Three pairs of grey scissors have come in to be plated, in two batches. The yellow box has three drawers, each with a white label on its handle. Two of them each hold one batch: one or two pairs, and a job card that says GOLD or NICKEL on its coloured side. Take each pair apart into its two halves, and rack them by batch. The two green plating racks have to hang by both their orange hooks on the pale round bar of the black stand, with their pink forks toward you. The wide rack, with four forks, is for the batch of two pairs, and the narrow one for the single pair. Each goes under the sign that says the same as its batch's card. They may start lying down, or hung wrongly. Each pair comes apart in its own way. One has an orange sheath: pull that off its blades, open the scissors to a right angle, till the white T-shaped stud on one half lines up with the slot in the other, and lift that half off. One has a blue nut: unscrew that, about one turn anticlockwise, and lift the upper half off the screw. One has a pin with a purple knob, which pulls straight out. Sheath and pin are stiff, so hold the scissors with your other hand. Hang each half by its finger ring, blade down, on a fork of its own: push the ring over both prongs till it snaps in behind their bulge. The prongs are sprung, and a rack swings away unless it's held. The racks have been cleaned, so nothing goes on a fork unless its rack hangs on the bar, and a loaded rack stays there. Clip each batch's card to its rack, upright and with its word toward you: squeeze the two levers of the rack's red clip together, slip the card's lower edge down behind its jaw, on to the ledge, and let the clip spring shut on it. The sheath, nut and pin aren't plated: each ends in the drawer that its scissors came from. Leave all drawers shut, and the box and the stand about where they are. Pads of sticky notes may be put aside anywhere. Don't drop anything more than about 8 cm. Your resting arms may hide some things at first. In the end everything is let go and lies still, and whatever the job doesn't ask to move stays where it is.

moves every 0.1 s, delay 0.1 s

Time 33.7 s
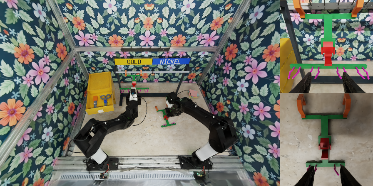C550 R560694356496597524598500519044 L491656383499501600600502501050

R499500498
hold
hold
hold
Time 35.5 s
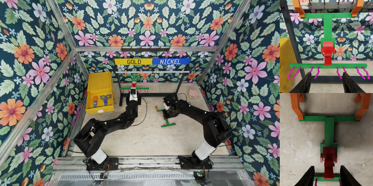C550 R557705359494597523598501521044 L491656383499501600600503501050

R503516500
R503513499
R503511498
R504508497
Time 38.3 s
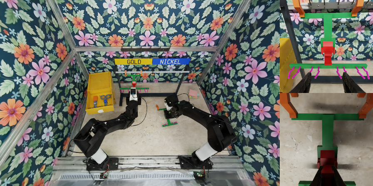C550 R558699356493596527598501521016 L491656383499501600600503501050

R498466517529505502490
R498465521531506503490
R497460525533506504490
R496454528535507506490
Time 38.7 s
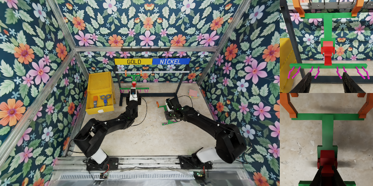C550 R558695357493588546598497521016 L491656383499501600600503501050

R495451530536507506490
R495449530537507507490
R496448529537507507490
R496444529537507507490
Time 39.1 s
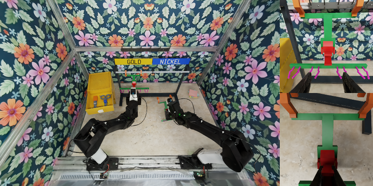C550 R558690361492574567598495518016 L491656383499501600600503501050

R496440529538507507490
R496436529539507508490
R497434528539507508490
R497430527540507508490
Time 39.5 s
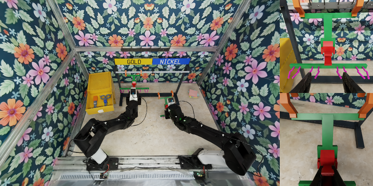C550 R557684366492555583599493514016 L491656383499501600600503501050

R497426527540506509490
R498425526540506509490
R499426525539506509490
R501423525538506509490
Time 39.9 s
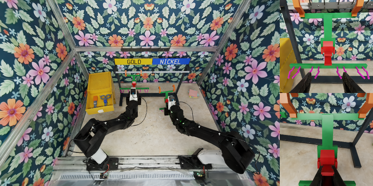C550 R556673372493529595599493510016 L491656383499501600600503501050

R503419524539507509490
R504429517531506509490
R506429514529505509490
R506427513528505510490
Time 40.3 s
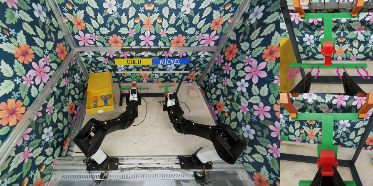C550 R554664378494507600599492507016 L491656383499501600600503501050

R505435511524504509490
R503446507519503508490
R503455502515502508490
R502460501512502507490
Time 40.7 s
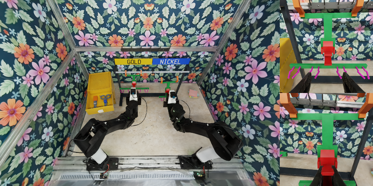C550 R555656381496494600600493504016 L491656383499501600600503501050

R502463501511502507490
R502465501511502507490
R503469501509501506490
R503479499506501504490
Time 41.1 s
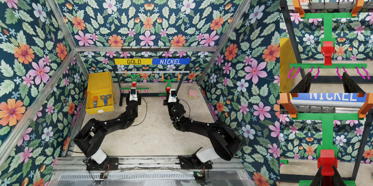C550 R555651382497488599600496503016 L491656383499501600600503501050

R503489499503501502490
R502495498
R501496498
R500497499
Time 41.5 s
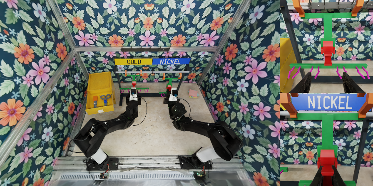C550 R556648382498485599600499502016 L491656383499501600600503501050

R500498499
hold
hold
hold
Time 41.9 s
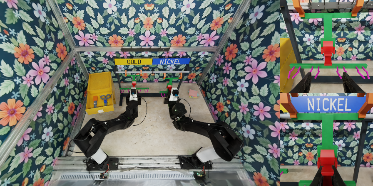C550 R556647382499484599600499501016 L491656383499501600600503501050

hold
R502503508
R505505516
R506507523
R504512526498500499490
R498514518498498499490
R495511510498497499490
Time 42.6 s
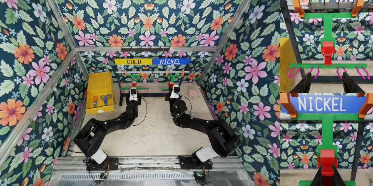C550 R560646387502483599600499497016 L491656383499501600600503501050

R494508505499497500490
R494507504499497500490
R495507504
R495508504
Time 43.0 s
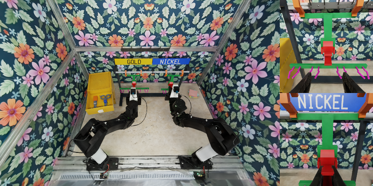C550 R559647388502483599600499498016 L491656383499501600600503501050

R496508503
R498505502
R499501506
R500500512
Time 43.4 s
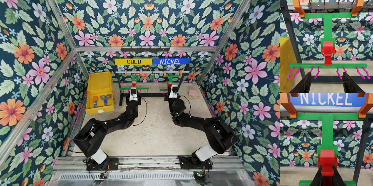C550 R558649389499485599600498500016 L491656383499501600600503501050

R500501516
R500502517
R500505514
R500507512
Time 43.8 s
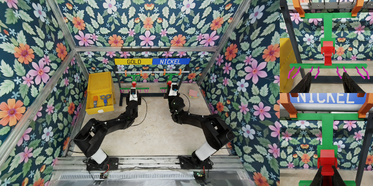C550 R558649394500484599600498500016 L491656383499501600600503501050

R499510507
R499510504
R500508502
R500507500
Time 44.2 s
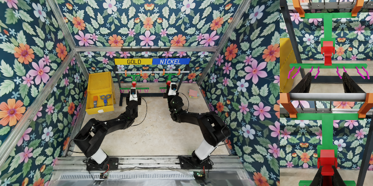C550 R558652397499485599600498500016 L491656383499501600600503501050

R501509500
R501511499
R501511499
R502509498
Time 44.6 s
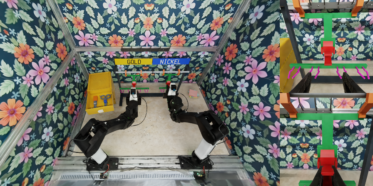C550 R558653398499483599600499501016 L491656383499501600600503501050

R502509498
R502509497
R502509497
R502510498
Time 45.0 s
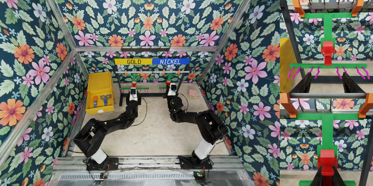C550 R558653398499482598600499501016 L491656383499501600600503501050

R501510498
R501508498
R501506499
R501506500
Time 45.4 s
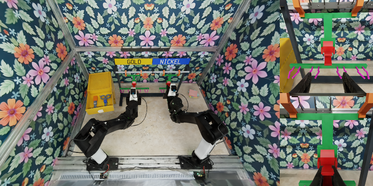C550 R558654397499483599600499501016 L491656383499501600600503501050

R501506500
R501506500
R501505500
R501505500
R501506500
R500505500498500499535 L488495495495499500488
R500505500498500499535 L476490491491498500488
R500503500499500500524 L464483487487497499493
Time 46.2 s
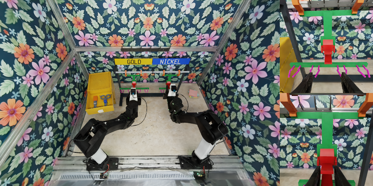C550 R558655397499484599600499501037 L490657383498504600600504501042

R499499502 L456477486486496498500
R499498502 L457481486484497498500
R499500491 L459488487481498499500
R499500481 L460493487478498500500
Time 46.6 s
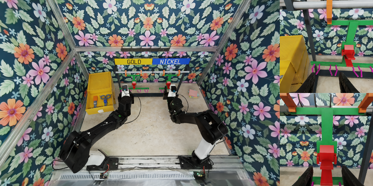C550 R558656397499484599600499501049 L477649379493515599600503507038

R500500475 L464496488479499500500
R500492468 L464498487478498500500
R500483464505501502500 L462499485477498499500
R501483469506501502500 L468499486480499499500
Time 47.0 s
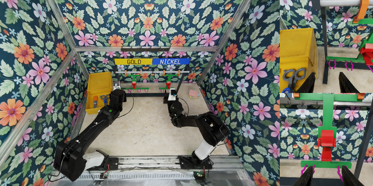C550 R558661390498489599600497501049 L464646377489534593599505510038

R502483480506501502500 L466499486479498498500
R503485491505502502500 L465502486477498498500
R503486495504502501500 L473501489482499498500
R501487495504501501500 L473508490480499499500
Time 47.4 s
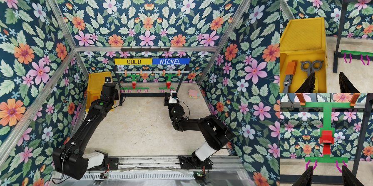C550 R559660385499488599600498501049 L451644376484551584599506515038

R501487495504501501500 L471514489477499499500
R500487495504500501500 L463515491474497499500
R500488496504500500500 L460515490473496499500
R500492497 L464521487473498499500
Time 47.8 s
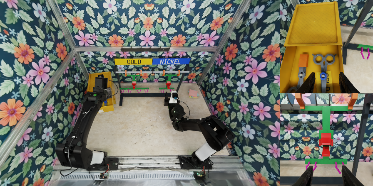C550 R559658384499486599600499500049 L440647375481568570598508519038

R500497498 L466526486473499499500
L478521486479500499500
L482518486482500499500
L485514487485500499500
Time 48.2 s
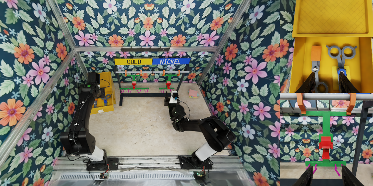C550 R559657384499484599600499500049 L428655374478584550597512521038

L482512489487499500500
L482512491488499500500
L490507493492500500500
L492504494494500500500
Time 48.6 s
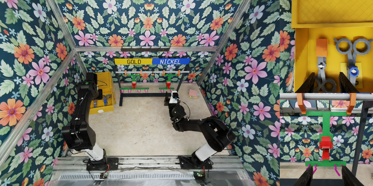C550 R559657384499484599600499500049 L424660372478589539597515521038

L493502495495500500500
L491502495496499500500
L491503496496499500500
L492503495496499500500
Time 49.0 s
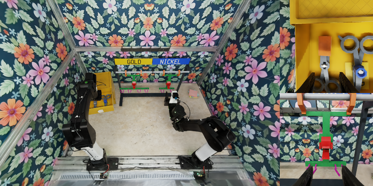C550 R559657384499484599600499500049 L421663371478592534597516520038

L493503496495500500500
L493503496495500500500
L494501497497500500500
L496498497
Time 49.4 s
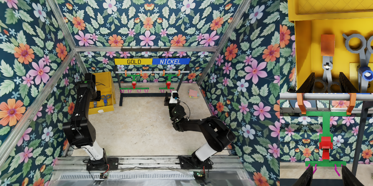C550 R559657384499484599600499500049 L419665370478593530597517520038

L497496497
L498496497
L498496497
L498496497
L498496498
